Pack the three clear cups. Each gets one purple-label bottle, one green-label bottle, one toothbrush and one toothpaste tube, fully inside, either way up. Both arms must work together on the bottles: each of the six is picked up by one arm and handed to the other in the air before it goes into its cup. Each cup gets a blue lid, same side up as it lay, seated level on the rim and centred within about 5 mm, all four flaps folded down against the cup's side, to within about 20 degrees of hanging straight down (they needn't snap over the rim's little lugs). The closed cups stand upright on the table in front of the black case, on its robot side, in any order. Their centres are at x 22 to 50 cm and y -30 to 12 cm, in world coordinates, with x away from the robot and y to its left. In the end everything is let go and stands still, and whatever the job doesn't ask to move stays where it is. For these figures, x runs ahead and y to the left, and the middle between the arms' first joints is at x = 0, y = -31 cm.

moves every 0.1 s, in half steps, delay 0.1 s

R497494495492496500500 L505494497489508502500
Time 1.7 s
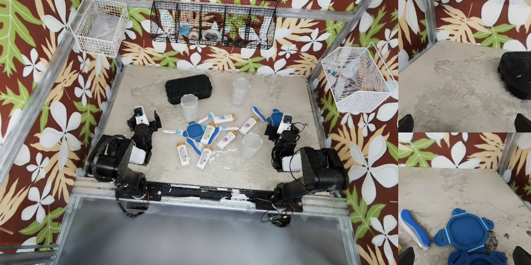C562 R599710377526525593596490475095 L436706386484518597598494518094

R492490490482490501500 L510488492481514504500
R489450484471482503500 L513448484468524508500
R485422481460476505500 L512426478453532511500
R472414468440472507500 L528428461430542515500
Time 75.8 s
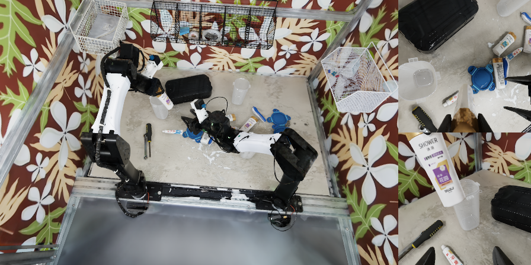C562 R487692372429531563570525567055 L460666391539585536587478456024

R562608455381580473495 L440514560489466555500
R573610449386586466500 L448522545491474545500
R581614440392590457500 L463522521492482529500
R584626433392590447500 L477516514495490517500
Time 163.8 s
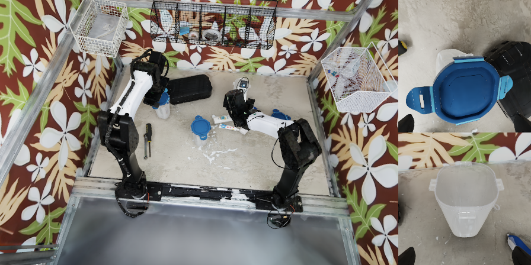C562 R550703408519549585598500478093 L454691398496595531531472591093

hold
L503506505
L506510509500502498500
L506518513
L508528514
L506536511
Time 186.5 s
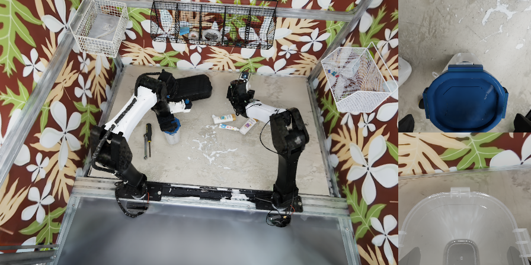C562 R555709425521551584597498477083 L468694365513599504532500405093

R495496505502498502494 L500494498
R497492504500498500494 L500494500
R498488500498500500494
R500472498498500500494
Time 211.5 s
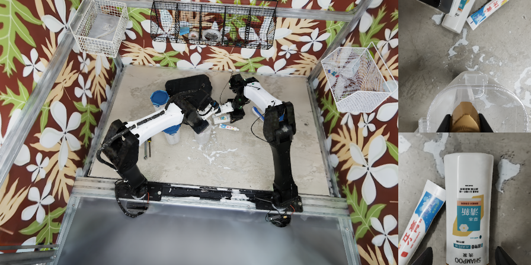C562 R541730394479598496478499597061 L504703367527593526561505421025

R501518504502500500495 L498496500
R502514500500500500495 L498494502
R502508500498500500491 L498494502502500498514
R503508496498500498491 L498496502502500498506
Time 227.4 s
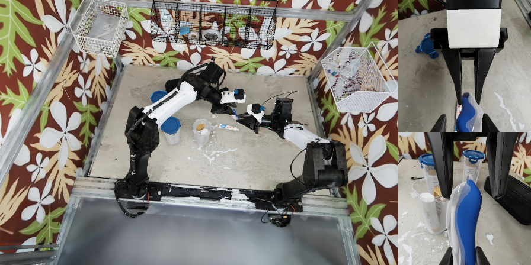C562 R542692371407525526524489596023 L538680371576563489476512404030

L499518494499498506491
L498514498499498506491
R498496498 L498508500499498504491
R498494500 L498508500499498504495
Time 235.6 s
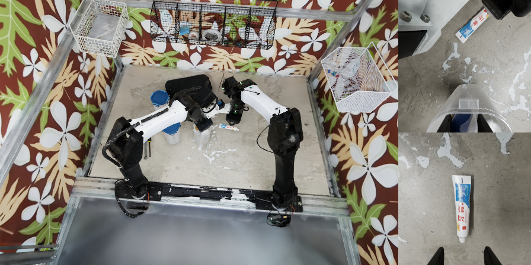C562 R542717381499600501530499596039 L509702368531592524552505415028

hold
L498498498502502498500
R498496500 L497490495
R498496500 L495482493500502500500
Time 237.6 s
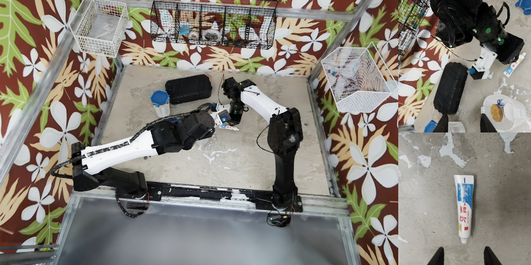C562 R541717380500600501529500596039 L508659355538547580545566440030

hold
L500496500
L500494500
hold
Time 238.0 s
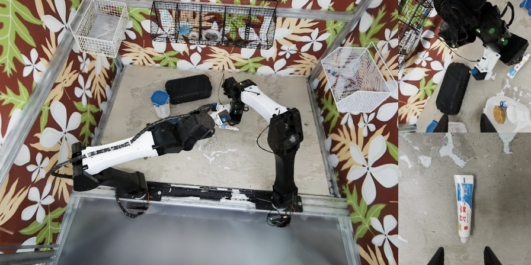C562 R541717380500600501529499596039 L508658355538544581547567442030

hold
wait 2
R499508504
R498516508504500501500 L500502500498502502500
R500538508 L500504498498502502507
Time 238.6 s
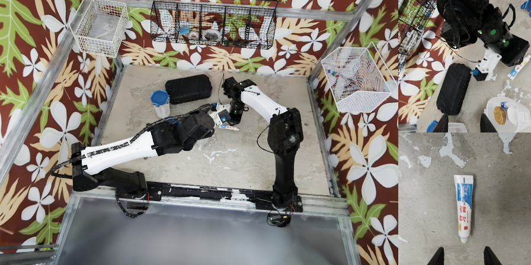C562 R541717381499600502529499596039 L508658355538544581547567442030

R503560505 L500504498498502502507
R506572501 L500504498498502502507
R504574503
R502566502
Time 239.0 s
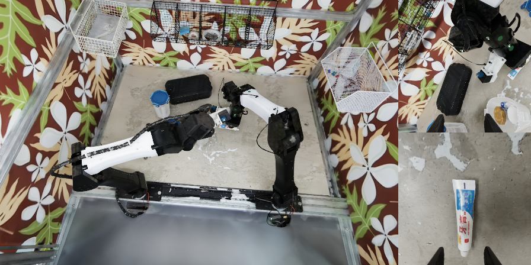C562 R542724380499600502529498596039 L508658355538544581547567442038

R502560502498498498500
R502548500
R502544498494498497500
R505544493493498495500
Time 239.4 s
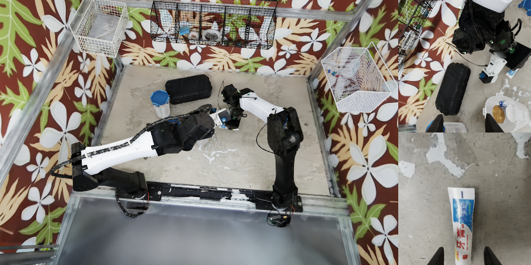C562 R541728381497600505529496595039 L508659354538545580546566441039

R508542489491498494500
R509542487491498494495
R511542488489498494495
R509540487489498494494
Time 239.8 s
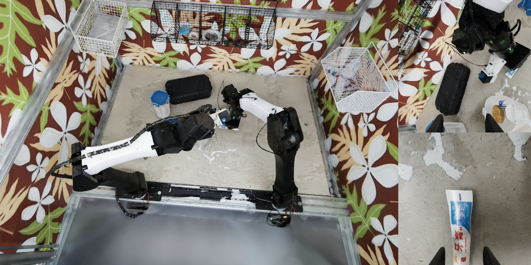C562 R541728381497600506529495595036 L508659354538545580546566441039

R508538489491498494494
R506534489491498494494
R505522493494498497494
R503508496498500498494
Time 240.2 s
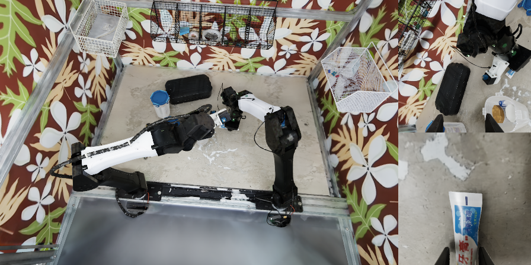C562 R542732380499600502529499596028 L508659354538545580546566441039

R503502496498500498494
R503492496498500498494
R505482495498500498494
R504460491496502499494 L500496500
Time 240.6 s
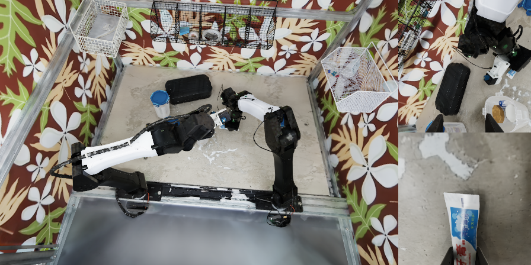C562 R542733380500600501528499596019 L508659354538545580546566441039

R502440490496504499494
R492414490493516507495
R480396488493528515495
R459384478483554527507
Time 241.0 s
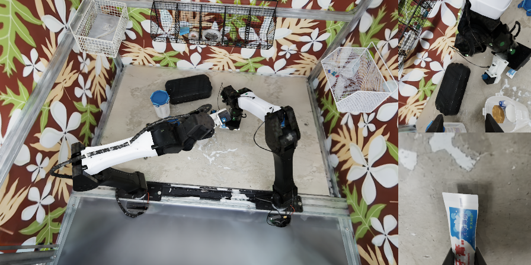C562 R542727379500600498532502595018 L508658354539545580546566441039

R443378467474574538500
R428370462462594550500
R419370458452608556500
R415366457442614560500
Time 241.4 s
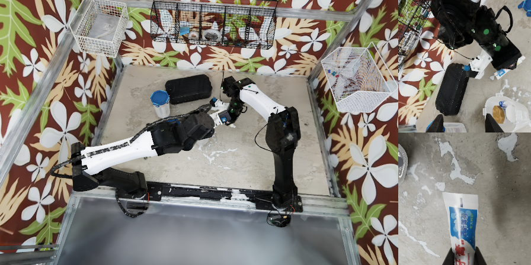C562 R533714377480597488562522575018 L508658354539545580546566441039

R408360460435614563500
R403346463429608564500
R403336465424604567500
R408324468418596566500
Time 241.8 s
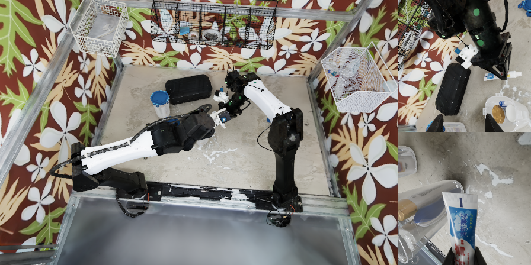C562 R521701372448583479580555521018 L508658354539545580546566441039

R414318469414590567500
R426330471413576559500
R438346474416564553500
R453376481435546540500
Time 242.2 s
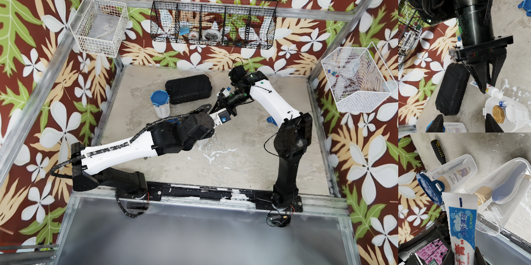C562 R512684369424562478565569470018 L508658354539545580546566441039

R467402481453530530500
R480424488473516521500
R486440487488508518500
R491448486497502516500
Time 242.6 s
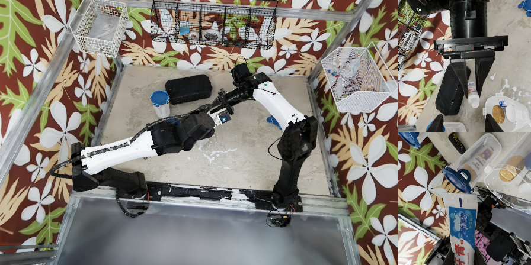C562 R508676369415549480551564442018 L508658354539545580546566441039

R492450486502500513500
R492448486506498513500
R492448486508498514500
R494452489508496512500
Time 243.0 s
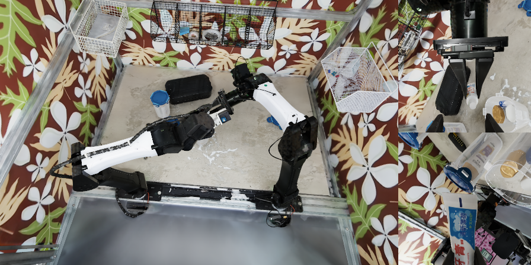C562 R508674368414547480548563439018 L508658354539545580546566441039

R494466491506496509500
R496486497
hold
hold
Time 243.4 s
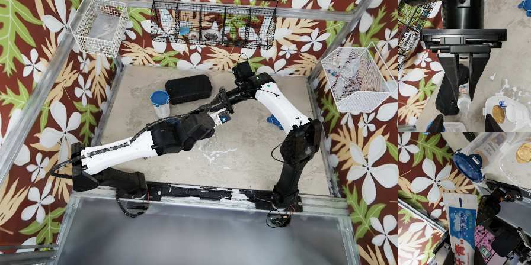C562 R507669367412543480546566441018 L508658354539545580546566441039

hold
R499504504
R500504502
R500506502
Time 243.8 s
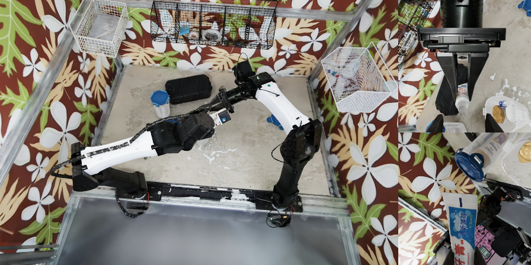C562 R507669367412543480546567442018 L508658354539545580546566441039

R500506502
R500506502
R500506502
R500506502
R500508502
R500508500
R500508500 L500502508505502497500
R500506500 L503504515509504494500
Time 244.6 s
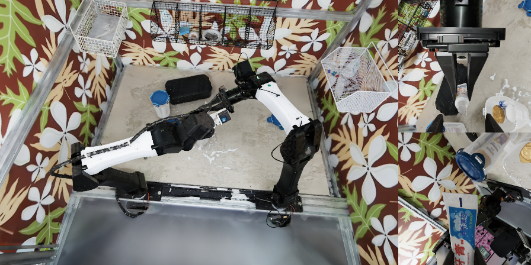C562 R507668367412543480546568442018 L508658354539545581546567441039

R500508500 L503518529509506494500
R500506500 L498532540509504496500
R500506500 L503532537505504497500
R500506500 L509526526502506498500
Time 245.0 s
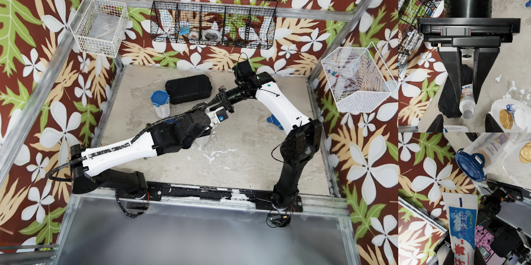C562 R507669367412543480546567442018 L506662360537542583547569444039

R500506500 L512514512501506496495
R500504500 L509514506500506498495
L508520502498506500494
L506520501498504502494
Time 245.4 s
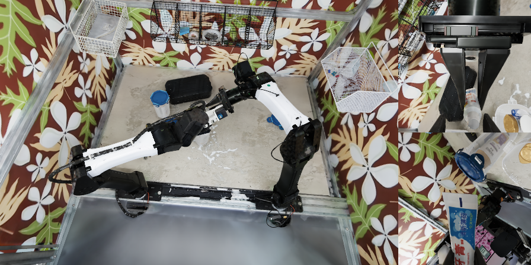C562 R507669367412543480546567442018 L507662361539540583548568445033

L506518501498504502494
L506516501498504502494
L506516501498504502494
L504516501498504502494
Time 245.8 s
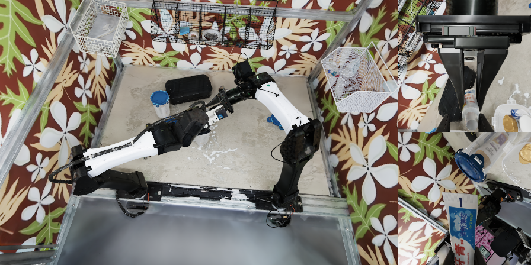C562 R507669367412543480546567442018 L507662361539540583547568444025

L504512501500502502494
L504508501500502500494
L502502500500500500494
L502500500500500500494
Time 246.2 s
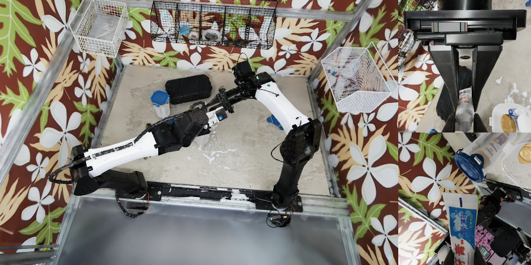C562 R507669367412543480546567442018 L508664361540541582546568443016

L500498502500500500494
L500498500500500500495
R500504500498502500522 L500498500500500500495
R500504500498502498522 L500498500500500500507
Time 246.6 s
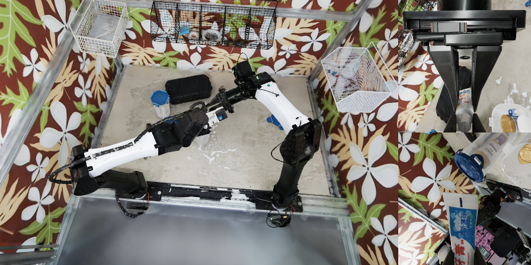C562 R507669367412544480546567442027 L508664361540541582546568443015

R500502498500500500513
R500496498
R515492499502498500500
R527488499
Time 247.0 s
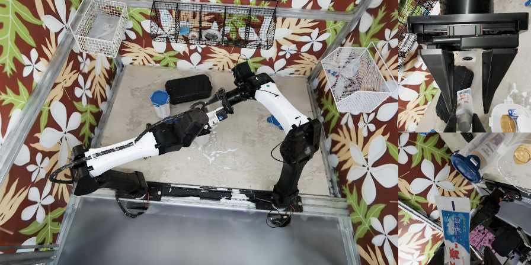C562 R507671366413544479547565440039 L508665361540541582546568443015

R557486509505500493500 L500500498
R582484520512500488500 L498504498498500500500
R616508533522502472511 L499510496487502502500
R636538534528502459511 L501518494477504504500
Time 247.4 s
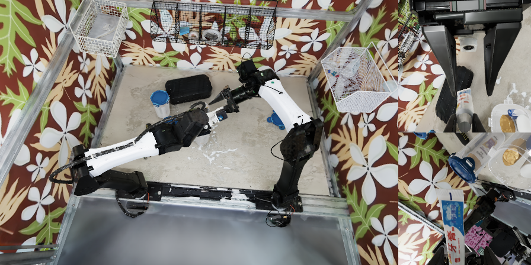C562 R516669370415549483550566443044 L508665361541542581545568442015

R652570536531502443516 L503520494452502505500
R659590539535502435511 L505522493432500505500
R669598545534502431517 L504528491409496507500
R672602546532504429511 L498546479392494510500
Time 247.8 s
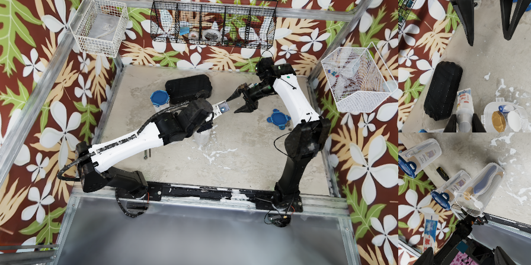C562 R539681377431573495564557449065 L510663365540560569545552428015

R676592548530506428516 L492558470386492510500
R677586555533506427511 L486562457384490512500
R680576559533508425515 L485552452406492510500
R682572562533510423510 L486538455427492508500
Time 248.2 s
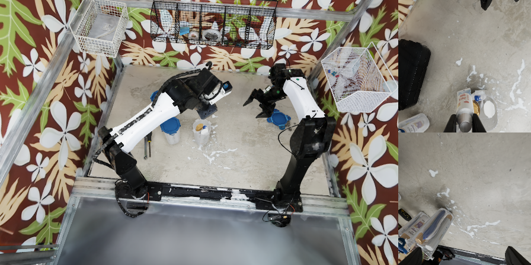C562 R565698383460591504578537450084 L512668369536586536550515415015

R686570562531514423509 L484524456454496507500
R687566563531518425505 L486512467473498505507
R678558561528520430500 L489510473485498505500
R668554559525522434500 L492508480489498504500
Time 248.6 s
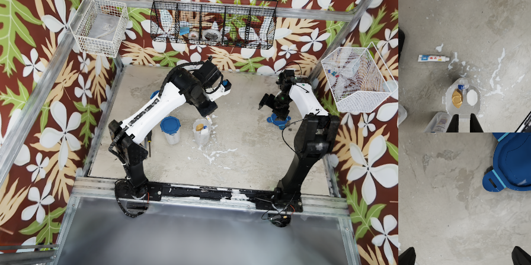C562 R587711388489598513583517447093 L511670366534591524551503414010

R629542547518518449500 L493508484491498502507
R594538530511514463500 L492506486491498502500
R559518520508508477500 L492508486491500502500
R538502514507504485500 L492508486491500502507
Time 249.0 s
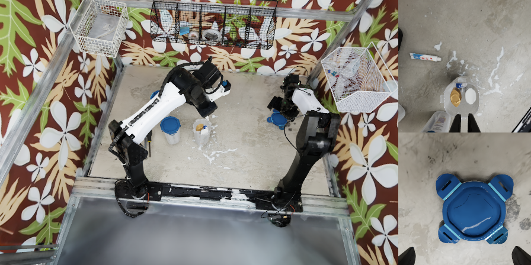C562 R604720393513597520580502440093 L511670365534591522551502414007

R528494512506502489500 L492506488493500503500
R523494507504502491500 L494506491495498503500
R522496504502502492500 L495504495497498504508
R520496502501502494500 L496502497
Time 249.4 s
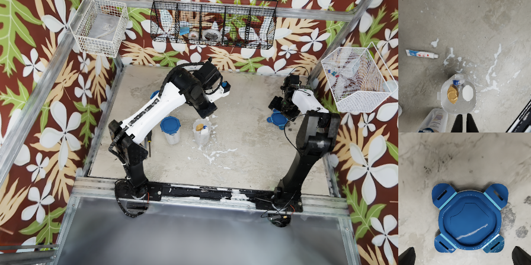C562 R605720394515596521580501440093 L510670364533592520551500414004

R516498501
R512498502 L500500500500500500514
R506498503
L502500502500500500496
